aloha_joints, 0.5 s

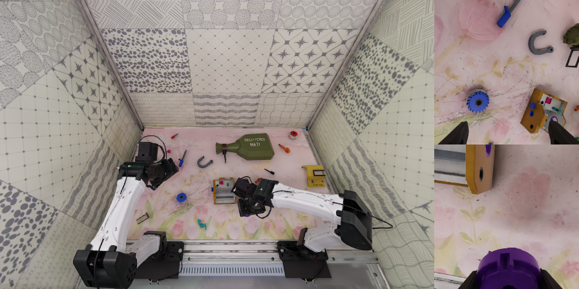R joints 60 84 58 -57 4 50, 143 -74 89, 11 8 -99, 17 -98 -6, 53. L joints -2 64 65 -62 9 -37, 261 267 210, 46 -20 -86, 42 -81 41, 74. Camera -128 62 882, 63 0 -77, 0 -100 0
[-0.041, 1.113, 1.130, -1.080, 0.160, -0.638, 0.80, 1.055, 1.464, 1.020, -0.988, 0.063, 0.869, 0.58]

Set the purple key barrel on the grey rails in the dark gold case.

[-0.225, 1.256, 1.175, -0.951, 0.307, -1.036, 0.79, 0.900, 1.455, 1.117, -0.796, 0.028, 0.839, 0.13]
